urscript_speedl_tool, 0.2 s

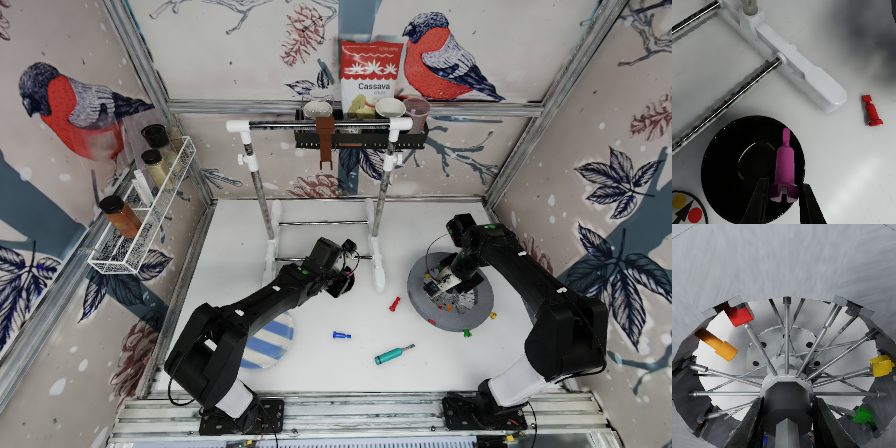R 343 763 396, 0 100 2, -52 -2 85, 32. L 29 771 427, 44 78 45, 74 -4 -67, 18. Camera 894, 1 77 63, 100 -1 0

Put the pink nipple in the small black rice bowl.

speedl(in_tool([0.000, 0.000, 0.000, 0.00, 0.00, 0.00]), a=5) # right
rq_move(255) # right
speedl(in_tool([-0.003, -0.032, -0.011, 0.13, -0.15, -0.13]), a=5) # left
rq_move(255) # left
